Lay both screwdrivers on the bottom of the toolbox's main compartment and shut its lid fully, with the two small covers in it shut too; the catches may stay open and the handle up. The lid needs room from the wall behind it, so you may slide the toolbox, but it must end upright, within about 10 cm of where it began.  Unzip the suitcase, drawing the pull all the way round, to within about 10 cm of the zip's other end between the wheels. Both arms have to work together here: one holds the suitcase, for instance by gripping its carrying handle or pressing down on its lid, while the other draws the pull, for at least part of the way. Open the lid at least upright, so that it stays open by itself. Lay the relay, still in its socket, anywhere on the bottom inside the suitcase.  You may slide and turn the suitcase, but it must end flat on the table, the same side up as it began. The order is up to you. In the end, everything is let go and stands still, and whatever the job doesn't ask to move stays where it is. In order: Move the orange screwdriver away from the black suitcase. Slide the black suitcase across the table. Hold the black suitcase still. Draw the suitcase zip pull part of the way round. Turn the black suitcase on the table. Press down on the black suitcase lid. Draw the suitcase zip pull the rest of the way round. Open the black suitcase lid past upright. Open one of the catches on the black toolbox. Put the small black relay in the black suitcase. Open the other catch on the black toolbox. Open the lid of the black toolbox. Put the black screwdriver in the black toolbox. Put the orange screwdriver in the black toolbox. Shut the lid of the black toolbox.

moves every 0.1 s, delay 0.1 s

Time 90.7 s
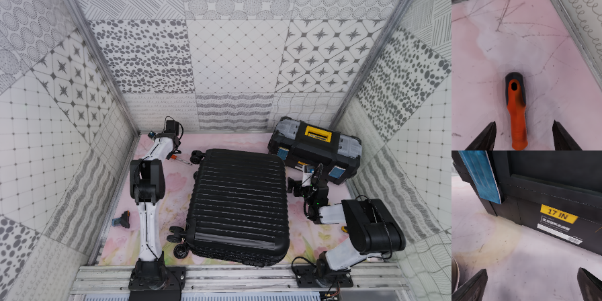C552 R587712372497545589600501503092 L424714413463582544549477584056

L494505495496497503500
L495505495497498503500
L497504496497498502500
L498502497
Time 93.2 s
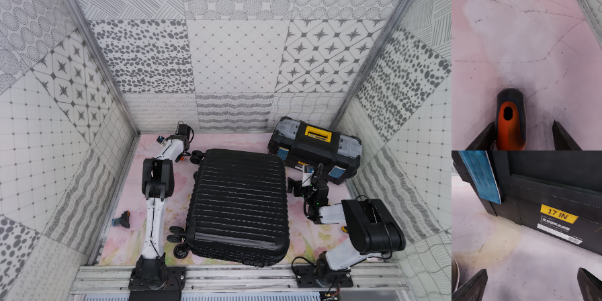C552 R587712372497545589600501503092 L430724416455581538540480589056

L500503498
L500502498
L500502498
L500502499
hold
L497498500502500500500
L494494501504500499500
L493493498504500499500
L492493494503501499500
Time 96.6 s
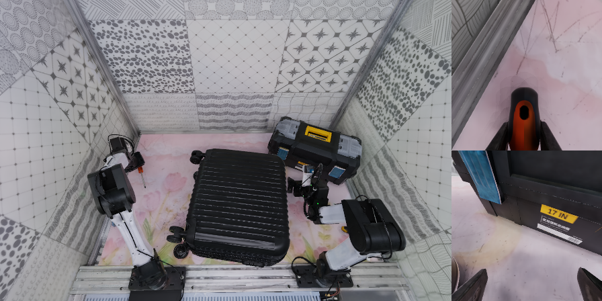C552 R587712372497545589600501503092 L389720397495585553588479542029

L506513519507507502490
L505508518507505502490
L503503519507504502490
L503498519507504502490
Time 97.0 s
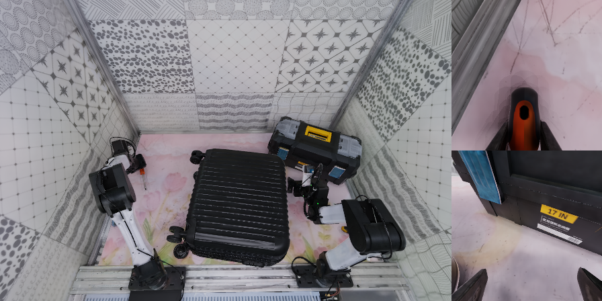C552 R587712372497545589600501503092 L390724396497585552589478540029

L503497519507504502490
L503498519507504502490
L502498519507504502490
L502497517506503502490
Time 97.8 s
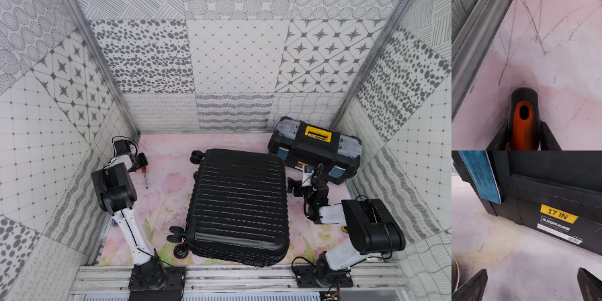C552 R587712372497545589600501503092 L391724401498582557591478535029

L498497501
L499498500
hold
hold
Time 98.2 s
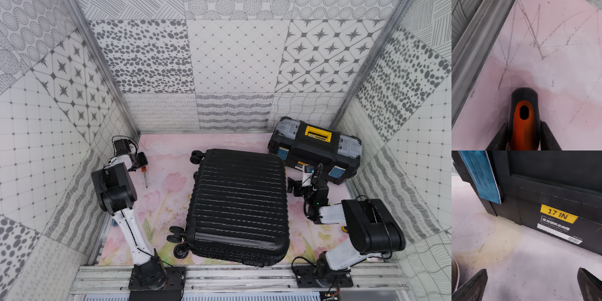C552 R587712372497545589600501503092 L391724401497581558591478535029

hold
L499500499499500500518
L500500499499500500518
L500500499499500500516
L501502498
L501503497
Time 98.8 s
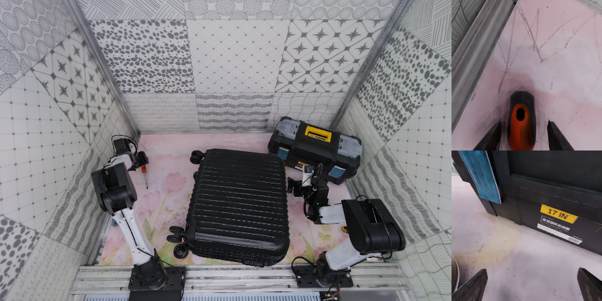C552 R587712372497545589600501503092 L391723402497581559591478535045

L500503497
L500490495
L500477494
L505460491498499500460
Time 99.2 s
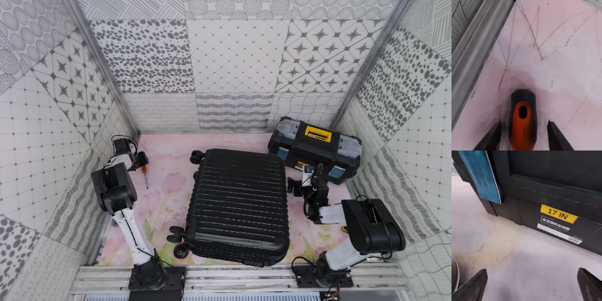C552 R587712372497545589600501503092 L391723401498582557591478535045

L510443488498499502460
L529435475493497506474
L546432465488495511474
L558438451484495515474
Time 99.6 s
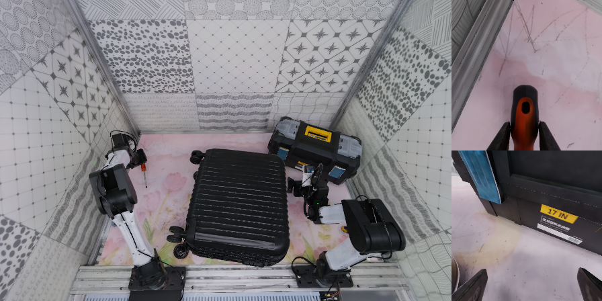C552 R587712372497545589600501503092 L398709396495586551592484537027

L560450437480494518490
L549462422478495521490
L539469414477496523490
L532468411480501525490
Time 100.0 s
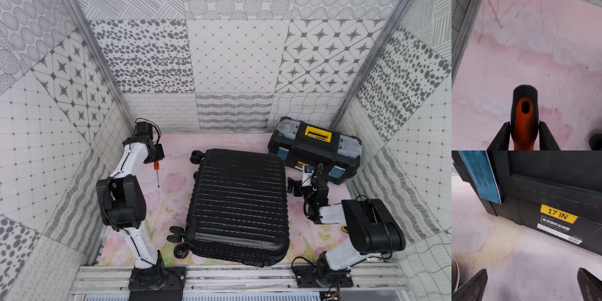C552 R587712372497545589600501503092 L420695384484590540595502533027

L531465412483506527490
L533463414488512526490
L536461418491517525490
L537461422496522522490
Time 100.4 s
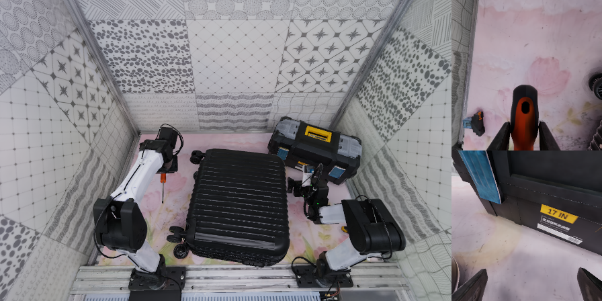C552 R587712372497545589600501503092 L440682358469590531595529512027

L537461427501525520490
L537462430506527515490
L537461433509528510490
L535462435512528504490
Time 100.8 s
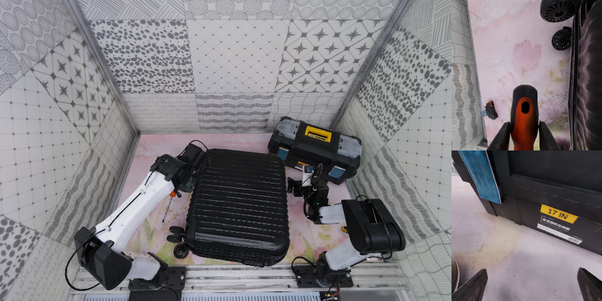C552 R587712372497545589600501503092 L461669337475584548590539479027

L535464437513529500490
L533466439512528495490
L531467442512527491490
L532471443509527488490
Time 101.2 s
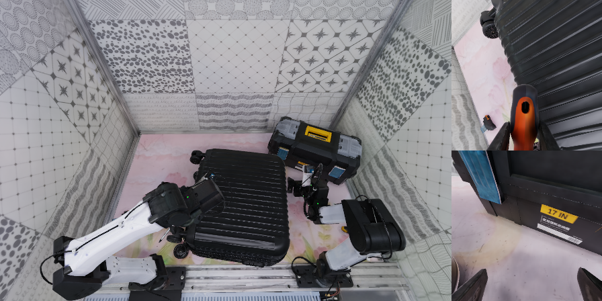C552 R587712372497545589600501503092 L476660317499580560578538450027

L534476444508527487490
L539491445506525493490
L544503446506523497490
L547522451507518505490
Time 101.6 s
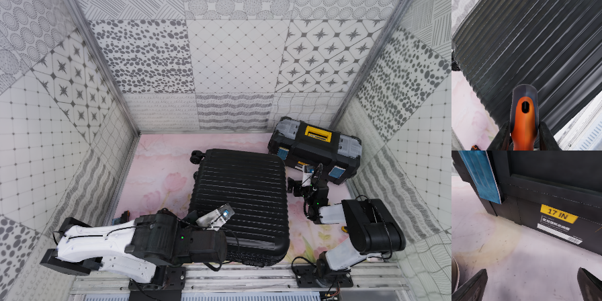C552 R587712372497545589600501503092 L493655292533577555553533422027

L549536456509516509490
L545553464512513514490
L538562469515512517490
L527553484514509513490
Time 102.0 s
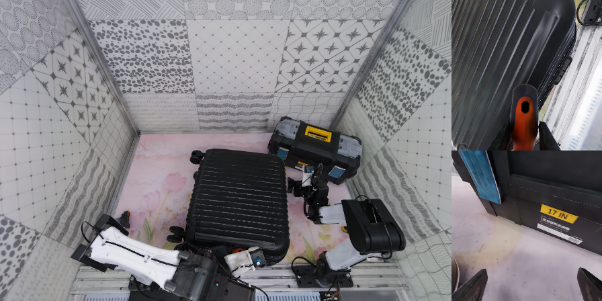C552 R587712372497545589600501503092 L507669278531579553532544416027

L520544497513507510490
L511526517510504504490
L508514529508502500490
L501503539510499499490
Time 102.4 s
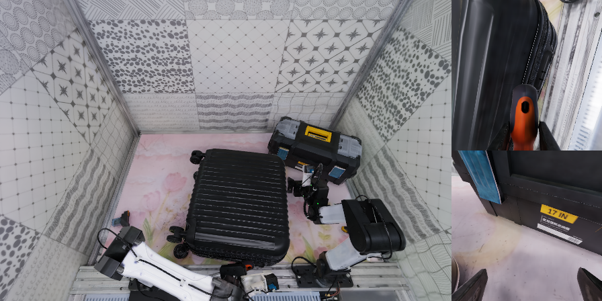C552 R587712372497545589600501503092 L514686275525579556517554417027

L497494541512498499490
L491486545515496499490
L488483554519492500490
L485483564519491500490
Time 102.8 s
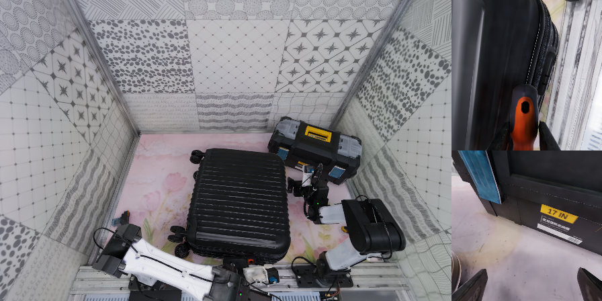C552 R587712372497545589600501503092 L516687279527579554514553416027

L482483571519490500490
L480483574519490500490
L479483572518490501490
L481485557517491502490
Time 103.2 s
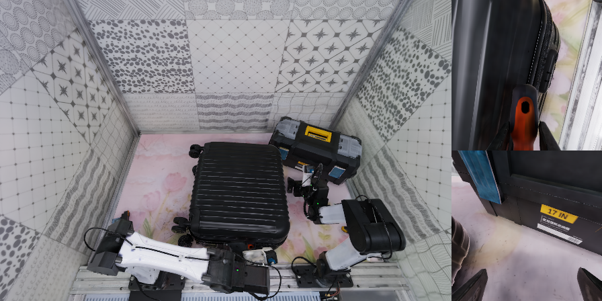C552 R587712372497545589600501503092 L516687291528578556517554417027

L482486541516492502490
L483487530515492502490
L483488526514492501490
L483488526514492501490
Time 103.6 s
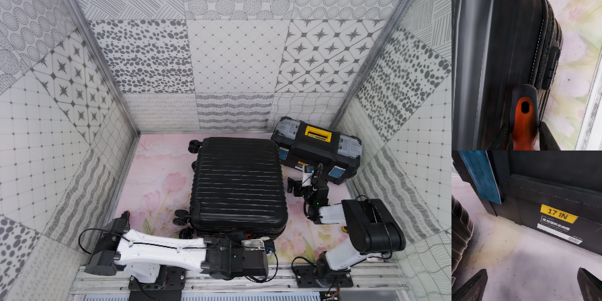C552 R587712372497545589600501503092 L515686297526577559517556419027

L483488526514492501490
L484488525513491501490
L485488525513491500490
L485488525513491500490
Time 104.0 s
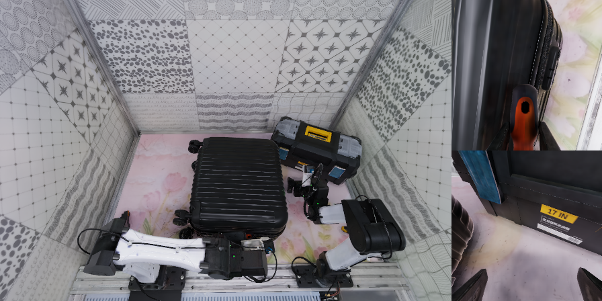C552 R587712372497545589600501503092 L515686297527576559516556419027

L485488525513491500490
L487489513510493500490
L489490501506495500490
L481482488499495496490
L475475476491496491490
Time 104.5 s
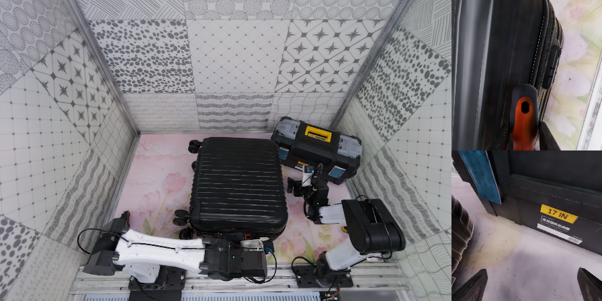C552 R587712372497545589600501503092 L513686296525576560517557420027

L456462478483491483490
L439455484476485477490
L425462502476475476490
L419473514478468479490
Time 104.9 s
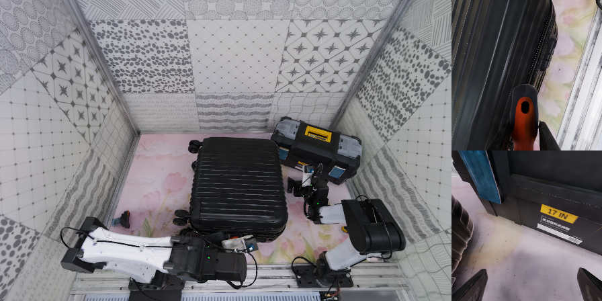C552 R587712372497545589600501503092 L497672292537578550536537415027

L423487523483462485490
L429495524487461489490
L445499517491467493490
L459500511494474495490
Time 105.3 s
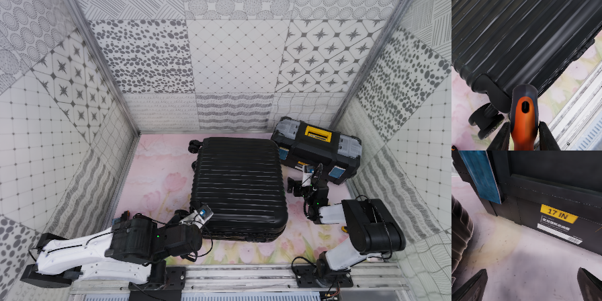C552 R587712372497545589600501503092 L473667301530579554573518434027

L478501503496485496490
L489499501498492497490
L496499499499496497490
L498499499499498498490
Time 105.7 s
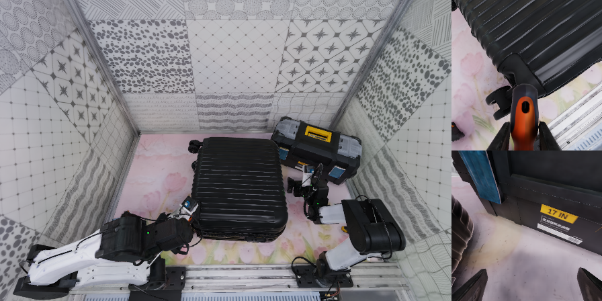C552 R587712372497545589600501503092 L468668301525580555580515442027

L499498500499498498490
L499498500
L499498499
L500498499
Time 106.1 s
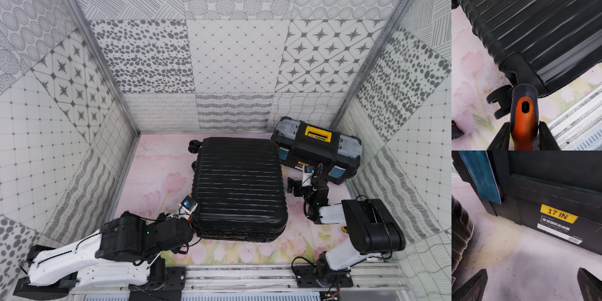C552 R587712372497545589600501503092 L468668301524580555581514443027

L500498499
L501499499
hold
hold
